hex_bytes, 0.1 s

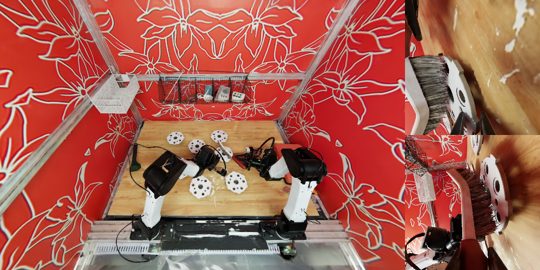R 206 723 418, -93 13 35, 8 98 -15, 30. L 94 764 437, 60 59 54, -44 81 -39, 15. Camera 791, -1 76 64, 100 1 0

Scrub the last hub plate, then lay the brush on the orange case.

7BF81878F800800800FFF800800800800800800E33
